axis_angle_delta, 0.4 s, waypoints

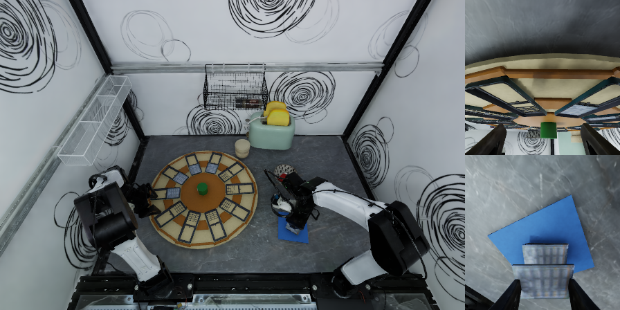R 218 -183 65, 0 -1 -100, 83 -56 0, 51. L 289 385 74, 15 -46 -88, 93 36 -3, 74. Camera -123 66 885, 64 0 -77, 0 -100 0

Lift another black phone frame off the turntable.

right rotation: -0.01 0.01 -1.00 0.1; gripper: 4.6
left position: -3.5 -0.4 0.8; rotation: 0.06 -0.12 0.99 13.3; gripper: 7.5
